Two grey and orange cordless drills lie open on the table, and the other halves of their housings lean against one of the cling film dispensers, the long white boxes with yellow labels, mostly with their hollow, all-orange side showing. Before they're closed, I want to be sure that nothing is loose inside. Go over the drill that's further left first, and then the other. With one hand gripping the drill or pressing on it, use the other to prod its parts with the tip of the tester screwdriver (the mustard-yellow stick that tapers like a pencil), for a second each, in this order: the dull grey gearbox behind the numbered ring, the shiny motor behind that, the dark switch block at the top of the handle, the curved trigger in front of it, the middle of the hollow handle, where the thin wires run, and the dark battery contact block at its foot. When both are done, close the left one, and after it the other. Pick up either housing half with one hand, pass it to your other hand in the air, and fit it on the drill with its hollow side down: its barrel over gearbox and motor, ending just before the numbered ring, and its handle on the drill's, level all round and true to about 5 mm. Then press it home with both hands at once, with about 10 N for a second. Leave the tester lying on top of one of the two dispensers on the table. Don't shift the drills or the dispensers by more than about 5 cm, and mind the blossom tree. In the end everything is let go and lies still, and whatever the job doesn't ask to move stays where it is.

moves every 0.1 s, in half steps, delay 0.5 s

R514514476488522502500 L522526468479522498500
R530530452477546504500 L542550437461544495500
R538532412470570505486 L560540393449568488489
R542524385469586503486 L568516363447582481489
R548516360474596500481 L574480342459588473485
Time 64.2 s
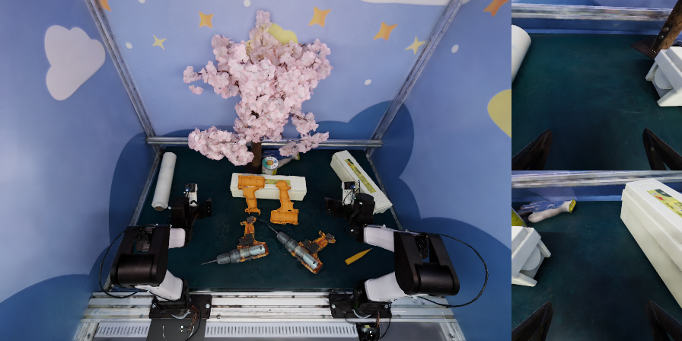C550 R589702380491551585600505508096 L440705382511545589599496490097

R558514344477602497488 L579458329468592468491
R561518331479604498482 L579460318478592470487
R559516326484604498488 L577462318488590471491
R551518324482600501483 L575478323492592477487
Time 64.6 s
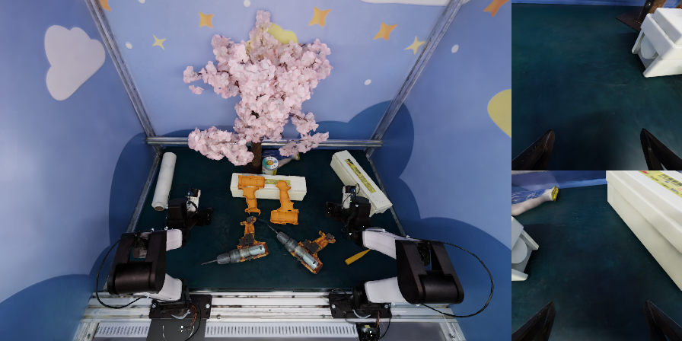C550 R590706373505559580599506489087 L443711372527559576596490474089

R543512330483600506489 L570488330495594481492
R536494351488592504494 L561498354490590483500
R533484364490586498500 L548506375485584483500
R528482403493562491500 L535502413484562485500
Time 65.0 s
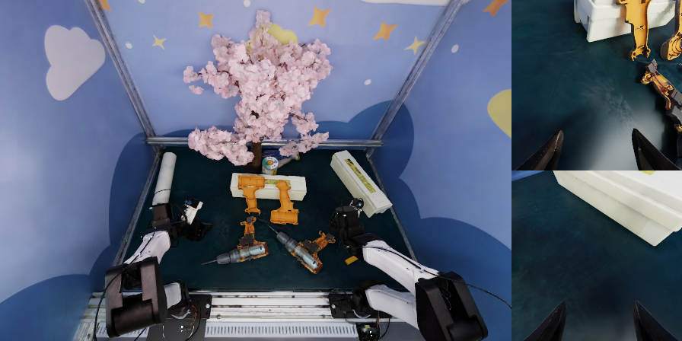C550 R592706353534567566587506450064 L450706351557565550578475443072

R522480435494540487500 L523498442487544488500
R517480462496524490500 L513490467492524493500
R514482476497514492500 L508486480494514493500
R514484482497508492500 L507484483495508496500
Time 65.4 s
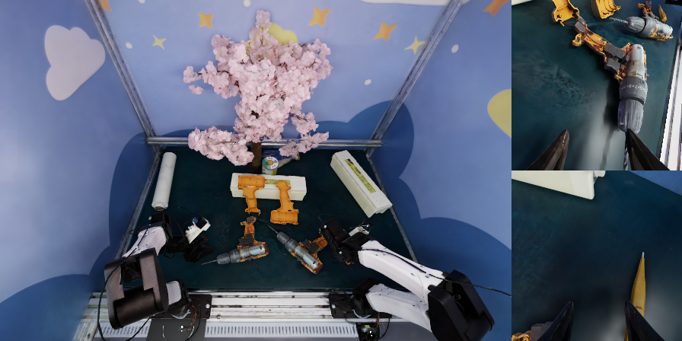C550 R593709334549575545563504423051 L457708331574564521550468420062

R512486486495504491500 L506484485493504495500
R512486487495502491500 L508484486491502494500
R511486489493500491500 L507484488491502494500
R511488489494500493500 L506484490493502495500
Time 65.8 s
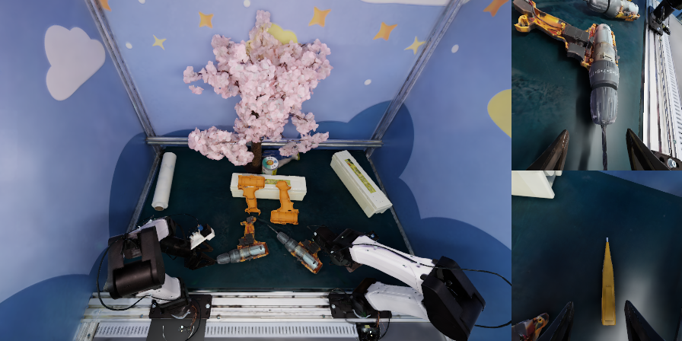C550 R594709324559575530543502410051 L460710322580560497527461412062

R507492492494500493500 L506488491493502495500
R507494494496500494500 L505492493495500496500
R503496497 L504496495
hold
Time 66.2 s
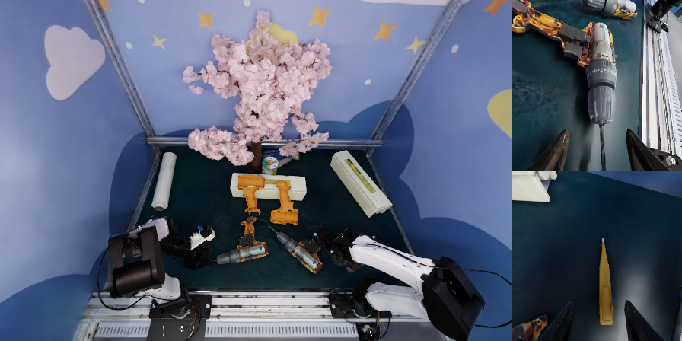C550 R594708323560575529541502409051 L460710321580560496525461411062

hold
hold
hold
hold
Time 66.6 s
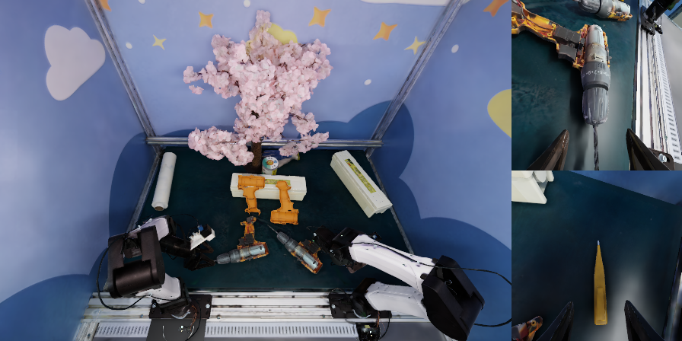C550 R595707321562574526540499409051 L461709320580559494523459412062

hold
R494524510507498505500
R489548517512496509500
R490566513508496507492
R496570505505496504492
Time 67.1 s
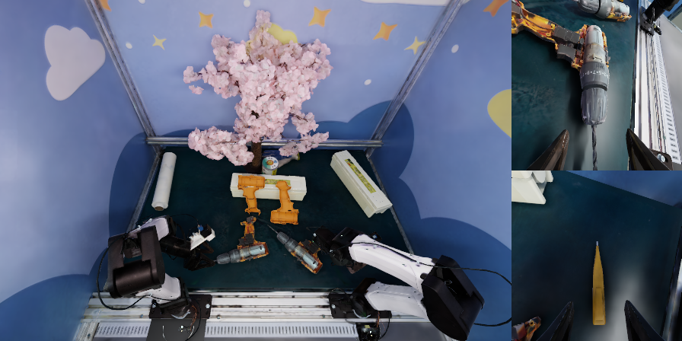C550 R595707321562574526540498409051 L461708320581559493523458412062

R498558506503496503494
R499550502501496503500
R504534501500496500500
R510526497498498499500
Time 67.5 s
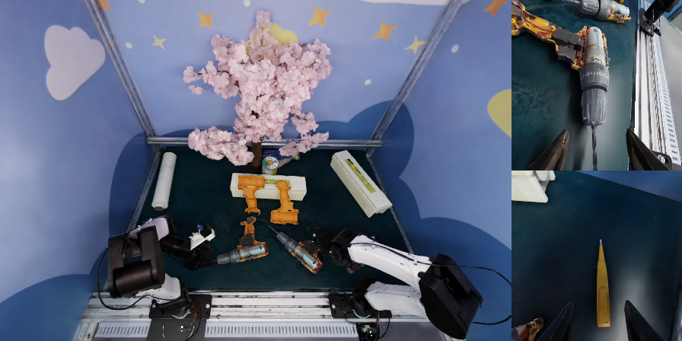C550 R595708322562574528541501409051 L461708320581558494523458412062

R510514496
R507510492496500499500
R504508491
R504506491
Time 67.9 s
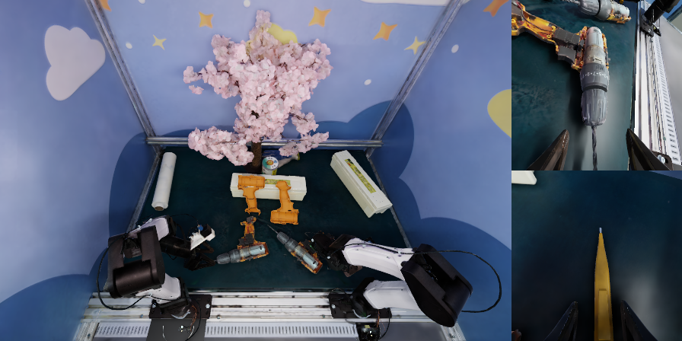C550 R595718322561574528541500409042 L461708320581558494523458412062

R502506490497500501494
R501506492497500501494
R501506492497500501491
R503506493497500501494
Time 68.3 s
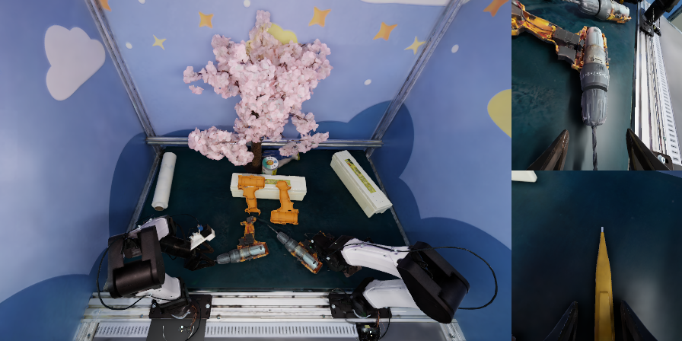C550 R595719322562573529542500409042 L461708320581558494523458412062

R504506491496500500465
R504506491496500500468
R508504486494500500484
R512504481491500496484
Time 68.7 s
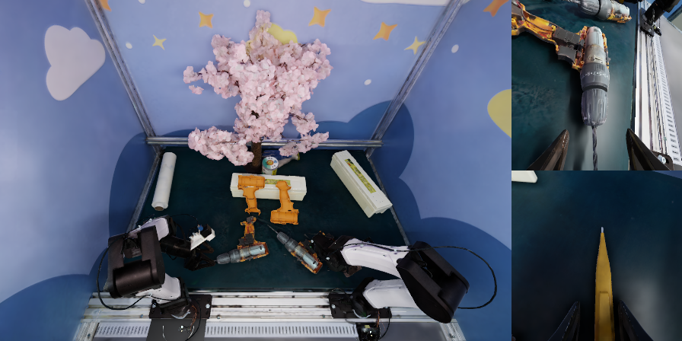C550 R595719322562573529543500410036 L461708320581558494523458412062

R512480475486500497484
R512456470482500497490
R470438490476498512490
R426428513470494527490
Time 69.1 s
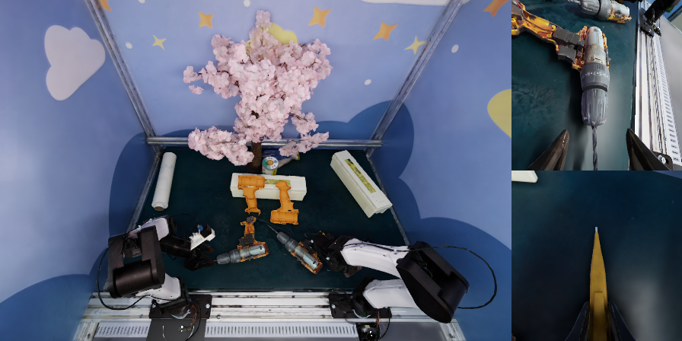C550 R595719322562573530543500410017 L461708320581558494523458412062

R386432527464488537490
R369442527459484542490
R361452518455480542490
R358452514454480544490
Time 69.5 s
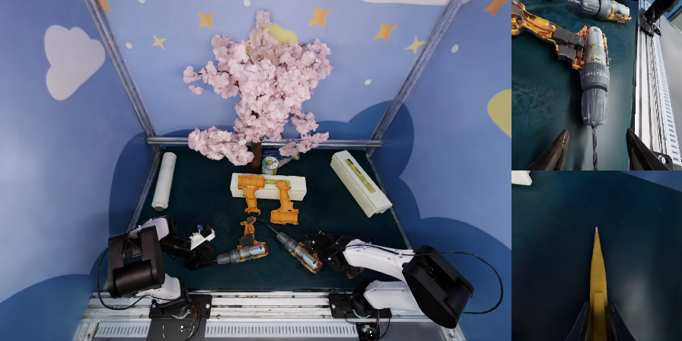C550 R596716320563573526542496410017 L461708320581558494523458412062

R356450509455478547490
R354446504455476549490
R353442491453476552490
R350436481450476555490
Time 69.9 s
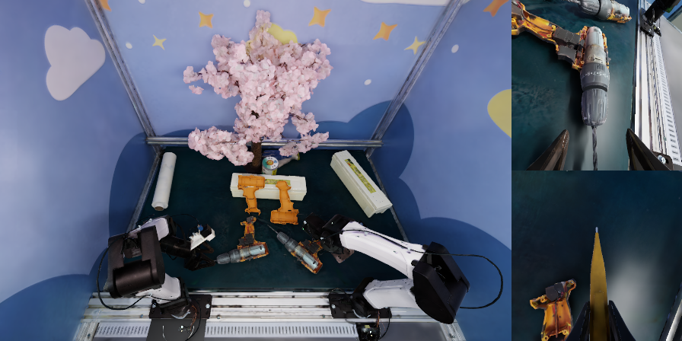C550 R581704327549584523547496412017 L461708320581558494523458412062

R348426471449482563490
R344418465446486571490
R344426463445496577490
R343436463448504582490
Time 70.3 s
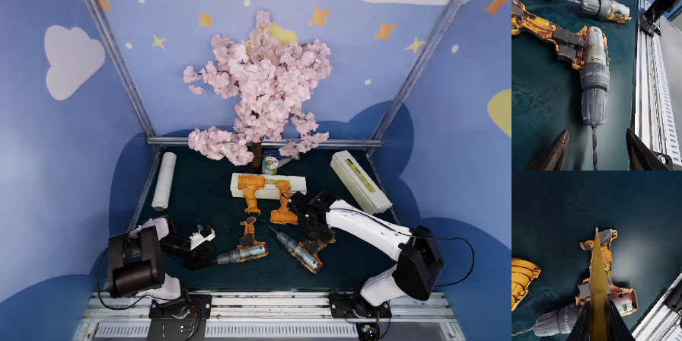C550 R559695334527596511556494417017 L461708320581558494523458412062

R335460466452502586490
R320472475459500591490
R318482475464494589490
R328492466466488584490
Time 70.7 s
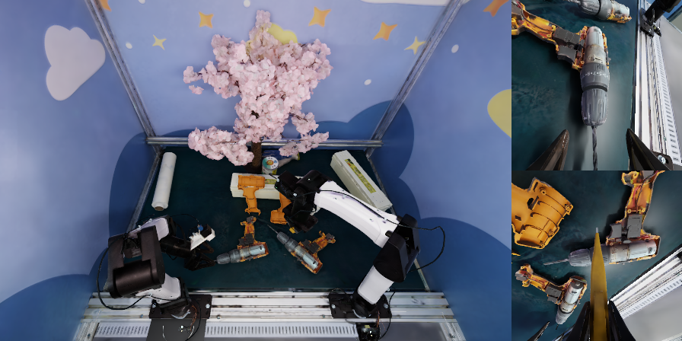C550 R533682335494599491564497423017 L461708320581558494523458412062

R373500462473486562490
R412504467478488545490
R445494482487492532490
R464488492491494522490
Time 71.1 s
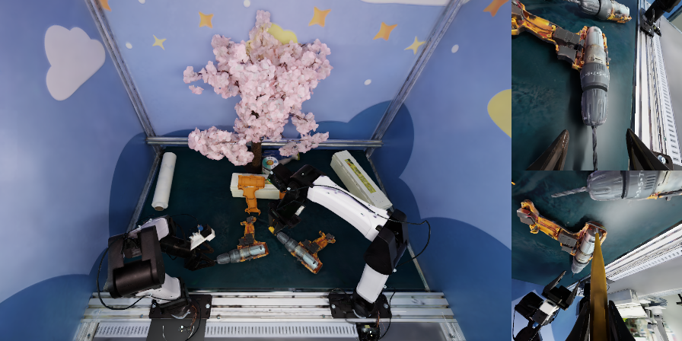C550 R511678331459587472563504422017 L461708320581558494523458412062

R475486498495496517490
R479488498494496515490
R479488498496496516490
R479490498497496514490
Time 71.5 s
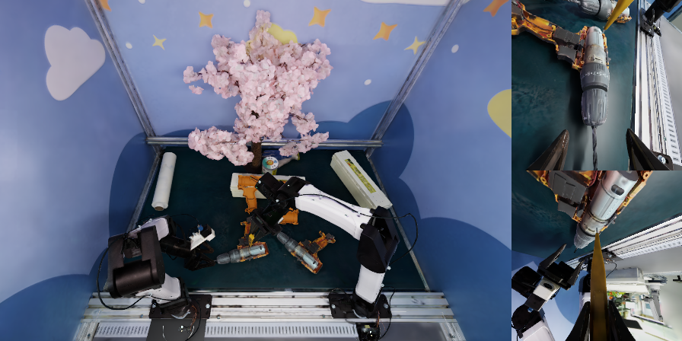C550 R496682325443572460565509425017 L461708320581558494523458412062

R483492500497498512490
R490494498497498507490
R494496498
hold
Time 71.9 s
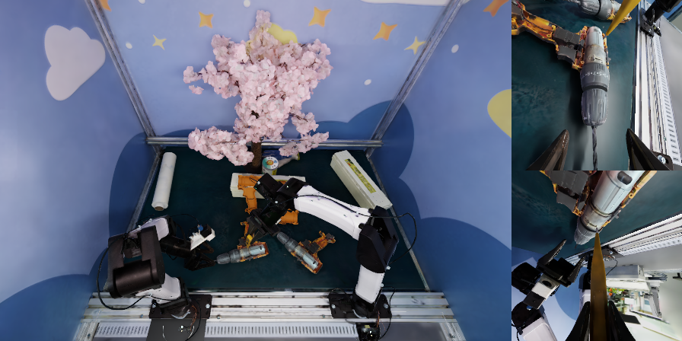C550 R494682324441570458565510425017 L461708320581558494523458412062

hold
hold
hold
R504504500502502494490 L512512513502496501500
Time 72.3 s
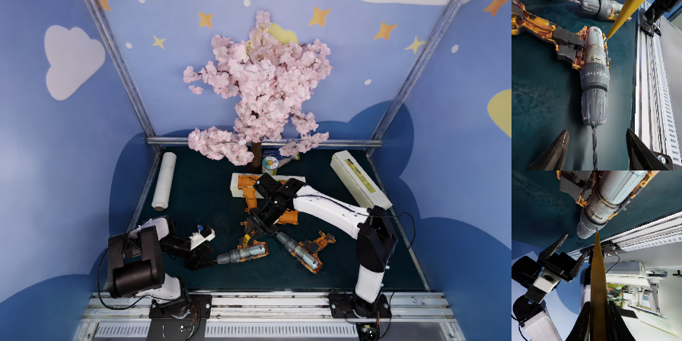C550 R492680324438565457565512425017 L461708320581558494523458412062

R507508499504502491490 L526524528506492502500
R507514499504502491490 L535530525506492502500
R506520500503502493490 L538528524508492501500
R506518502503502493490 L532520522509492499500
R507516503503502493490 L527514517509494499500
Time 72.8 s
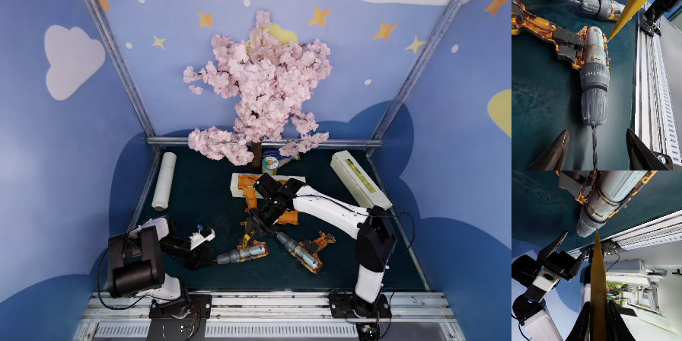C550 R492680324438565456565512425017 L461709320581559494523458412062

R505512504504502495490 L517504516507496499500
R505510504504502495490 L508496512508498497500
R505510504504502495490 L503492514508498497500
R505508504504502495490 L499492513508498497500
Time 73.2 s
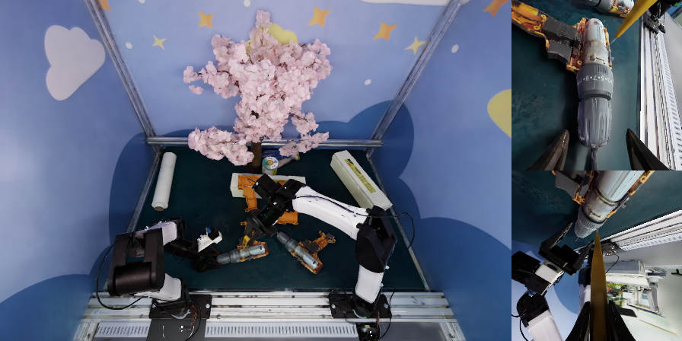C550 R492681323439565455566511426017 L467714319580560492523457413062

R505506504 L499492513508498497500
R505506504 L501492513508498497500
R503502503 L502492512508500497500
L502492512508500497500
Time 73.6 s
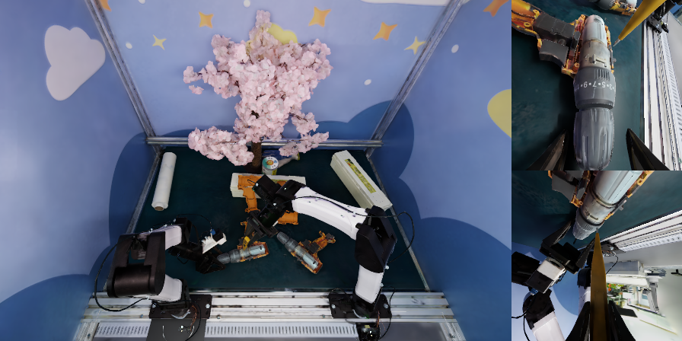C550 R492682323439566455566510426017 L470716318579560492524456413062

L502494512509500499493
L500496511509500499493
L501496509506500500492
L500498504
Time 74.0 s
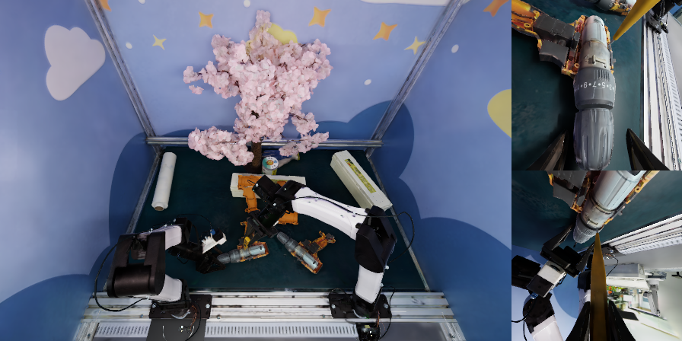C550 R493683323440568457566510425017 L470716318580560492524456413062

L501500503502500501492
L501500503500500500494
L499500502500500500480
L500500500500500500483
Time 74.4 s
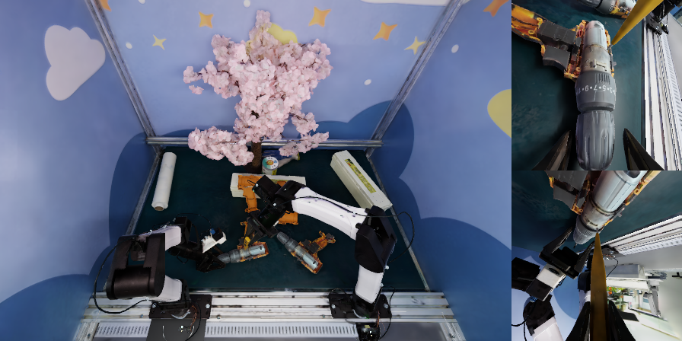C550 R493683323441568457566510425017 L470715319580559493524458412054

L500500500498500499491
L500500500498500499493
L500500500500500500493
L501500498498500499493
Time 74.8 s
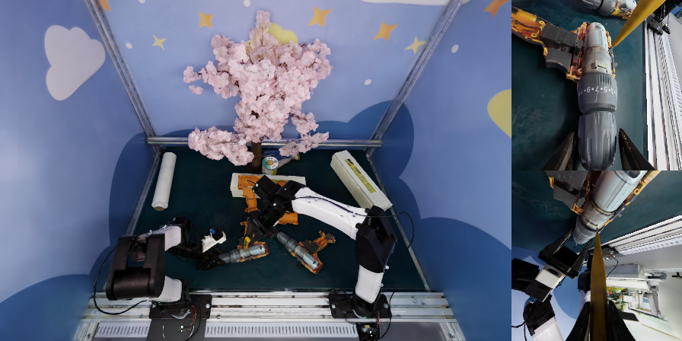C550 R493683323441568457566510425017 L470715320580559494524459412041

hold
R494506500 L500498500
R492516499 L500496500500500500490
R494520498
R500526496
R502528494498500495490
R504526495497500492490
R504526495497500492490
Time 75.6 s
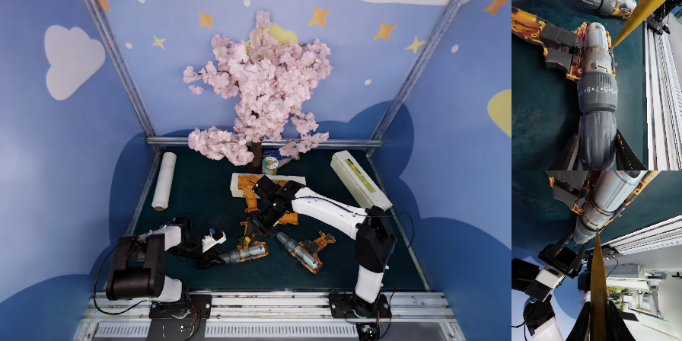C550 R492683324440568457566511425017 L470715320580559494524460412036

R504528495497500490490
R504528495497500490490
R504528495497500492490
R504526495497500492490
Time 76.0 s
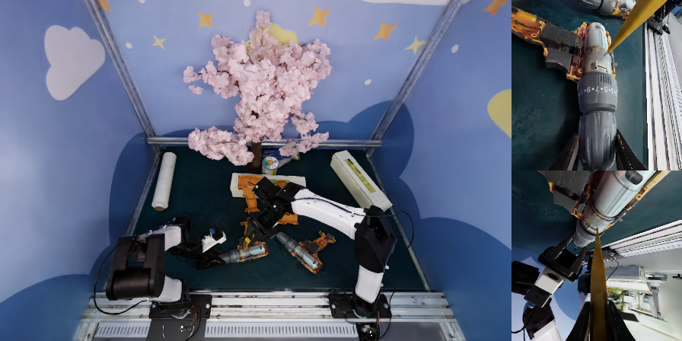C550 R492685324440568457565511425017 L470715320580559494524460412036

R504528495497500492490
R504526495497500492490
R503524493497500492490
R502522494496500494490
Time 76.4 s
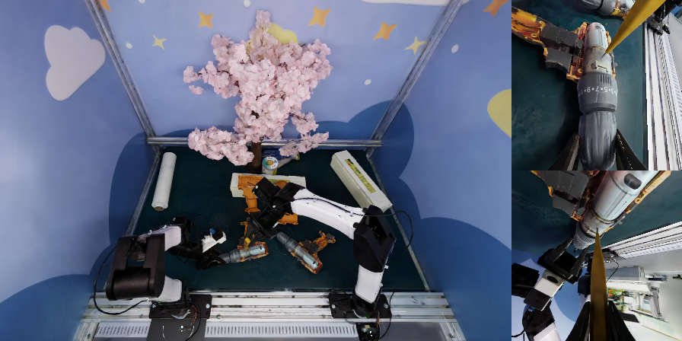C550 R493686324441568457565510425017 L470715320580559494524460412036

R502520494498500495490
R500516494
R500510494497500497490
R501504492496498499490
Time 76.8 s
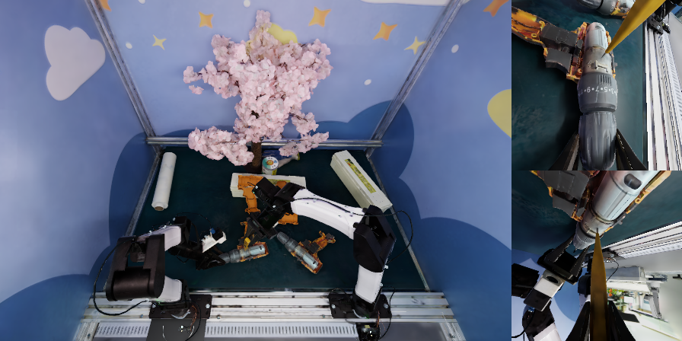C550 R492686324441568457565510425017 L470715320580560494524460412036

R499496491
R502486490
R502476490
R519472495499496502490
R535472503501494503490
R552478510502494505490
R561480516503496508490
R551486507503498508490
R536496495500498504490
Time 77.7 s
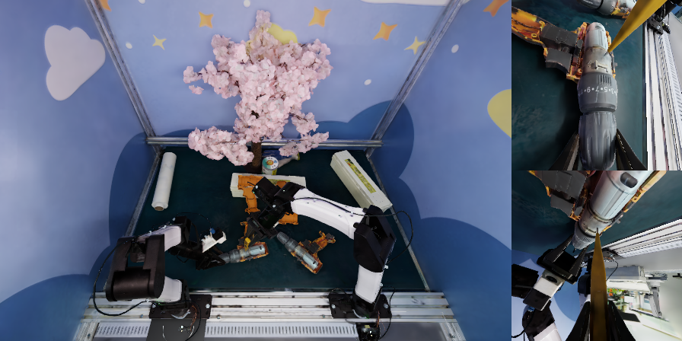C550 R493686324441568457565509425017 L470715320580560494524459412036

R520496489
R509494488
R504488489500496504490
R504488489500496504490
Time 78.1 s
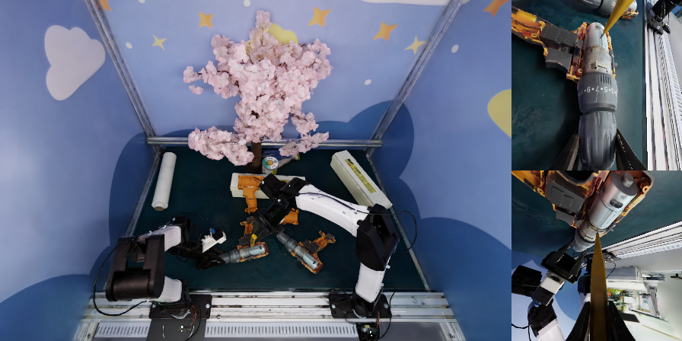C550 R499685327441569458565509425017 L470715320580560494524459412036

R504488489500496504490
R504488489
R504488489
R503490493
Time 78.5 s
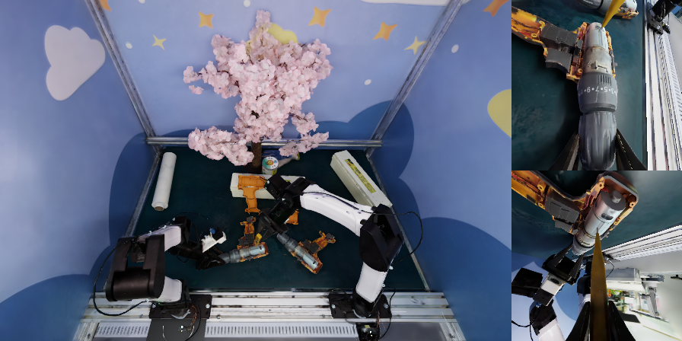C550 R502686327441569458565509424017 L470715320580560494524459412036

R502494494
hold
hold
hold
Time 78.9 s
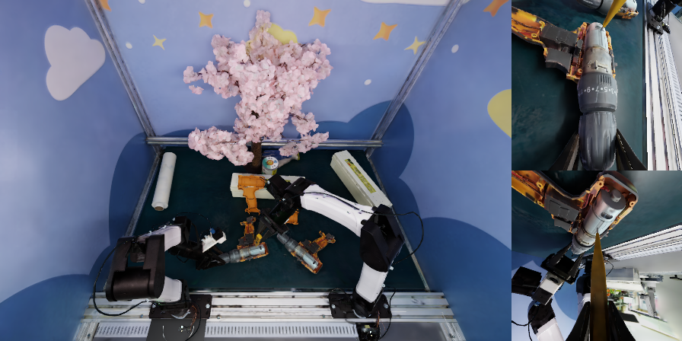C550 R503686327441569457565510425017 L470715320580560494524459412036

hold
hold
R497504501
R497510501
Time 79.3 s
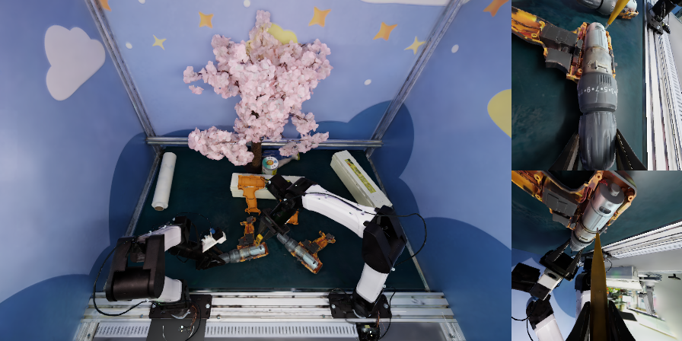C550 R503684326440568457566511426017 L470715320580560494524459412036

R500514500
R500516500
R499516502501502498490
R499514504
R500514506501502496490
R499516508
R501518509502502494490
R501518509502502494490
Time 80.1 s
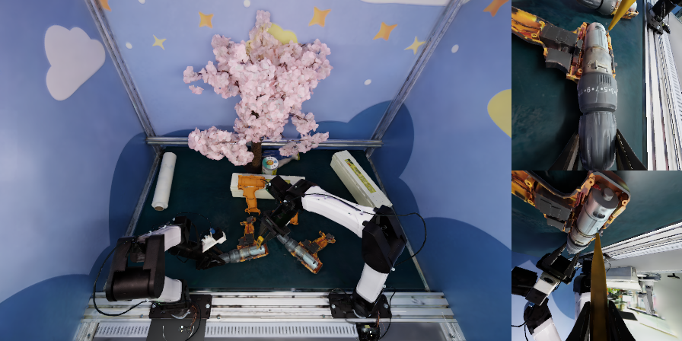C550 R504686325441568456566509425017 L470715320580560494524459412036

R501520509500502494490
R501522507501502492490
R501520507500502494490
R499518508
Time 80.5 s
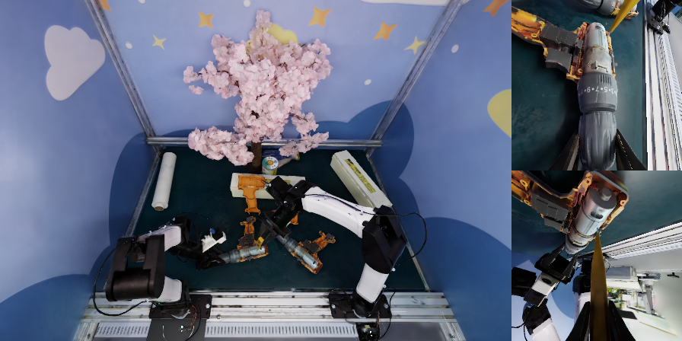C550 R504687325441567455566509425017 L470715320580560494524459412036

R499516508
R499514508501502496490
R497510507
R497506507503502499490
R495500507
R496494505502502501490
R499482504500500500490
R502470501
R485464526
R468464552
R454488572505500504490
R455530579502500501490
R474556554496502494490
R485556533496502494490
R493536517
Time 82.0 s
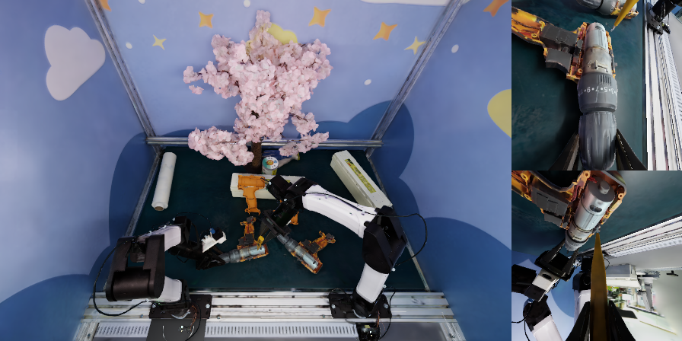C550 R504684324442567455566508426017 L470715320580560494524459412036

R494524515
R496524511
R496524511
R496524509
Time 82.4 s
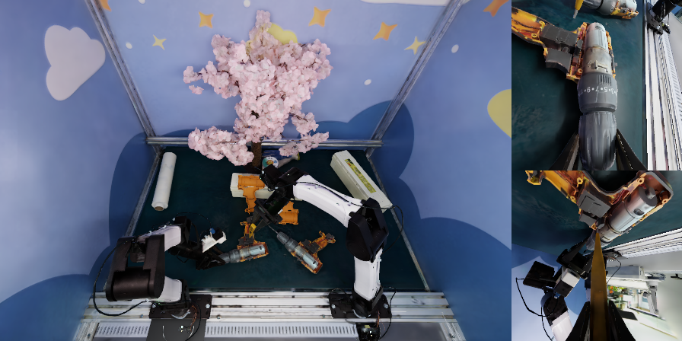C550 R497683335439567457566512426017 L470715320580560494524459412036

R496524509
R496522509
R499520508
R500510504
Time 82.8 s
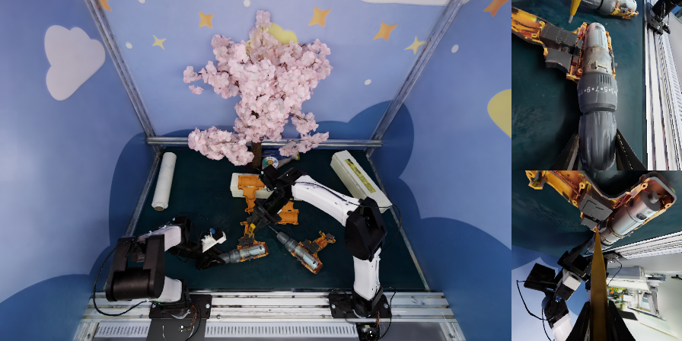C550 R497684336439567457566512426017 L470715320580560494524459412036

hold
hold
hold
R501504503
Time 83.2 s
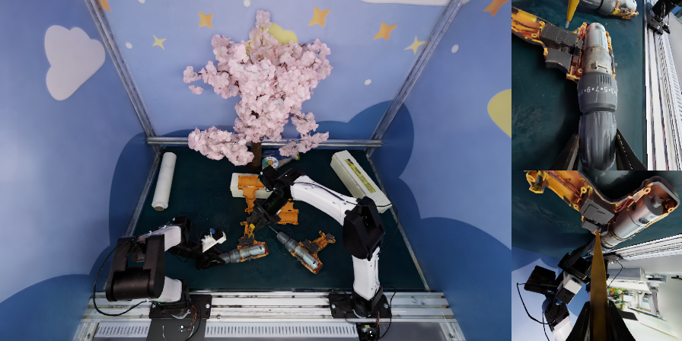C550 R496686336440567457566512426017 L470715320580560494524459412036

R502508505
R502512505
R505518504
R506522502500500496490
R506524500499500493490
R506522500499498493490
R504522500499498493490
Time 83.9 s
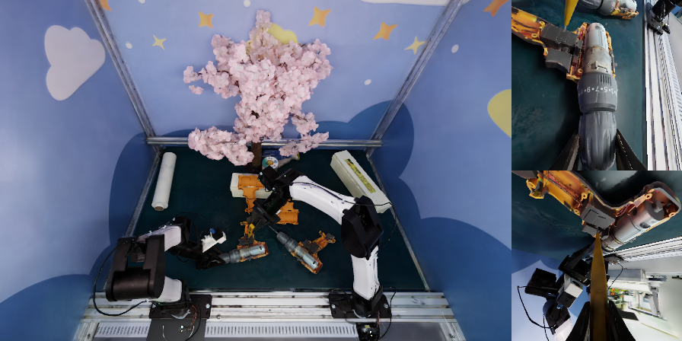C550 R496687337440567457566511425017 L470715320580560494524459412036

R505522498499498493490
R507524499499500493490
R507524499499500493490
R507526499497500492490
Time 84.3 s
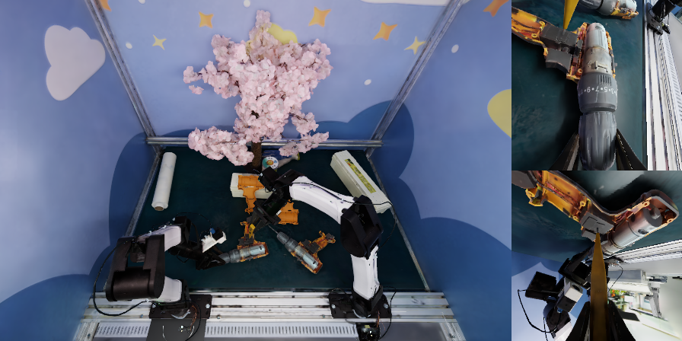C550 R497689337440568457565510425017 L470715320580560494524459412036

R507524499499500493490
R505522498499498493490
R505520498499498493490
R505518498498498495490
R503514499
R501510498499498497490
R501502496
R502496494498498499490
R501482498498500499490
R500470500498502499490
R472468495
R443474492501502503490
R447494487
R457516478499498497490
R477518487
R491514496
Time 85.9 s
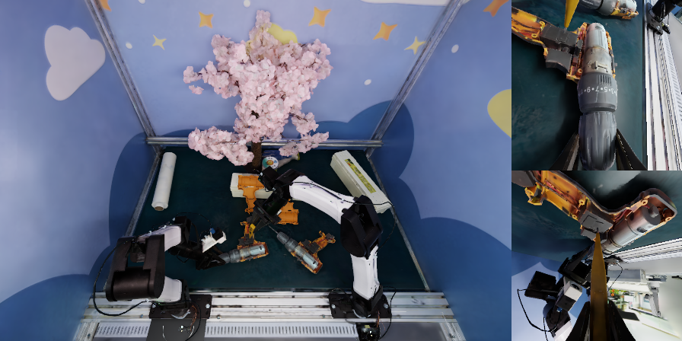C550 R497688337440568456566510425017 L470715320580560494524459412036

R494508500
R494506498
R495506496
R495504496
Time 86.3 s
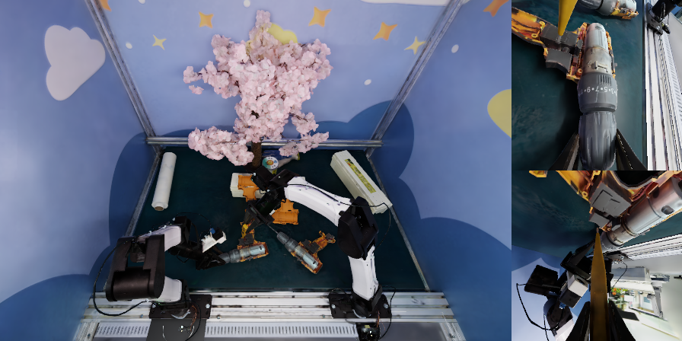C550 R490686336439567457566511425017 L470715320580560494524459412036

R495504496
R497504497
hold
hold
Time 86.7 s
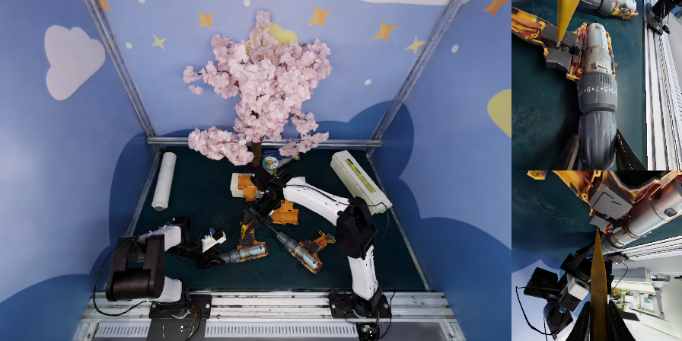C550 R490687336440567457565511425017 L470715320580560494524459412036

hold
hold
R498502499
R496506499501500503490
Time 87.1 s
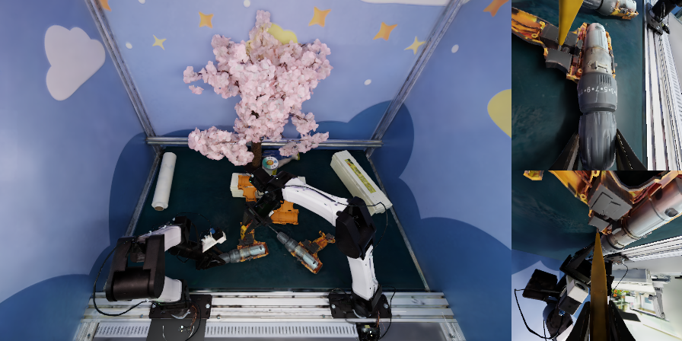C550 R489688336440568457565510425017 L470715320580560494524459412036

R498510499
R501516496
R504518495499500497490
R506518496498500495490
R508520497499500493490
R508524497499500493490
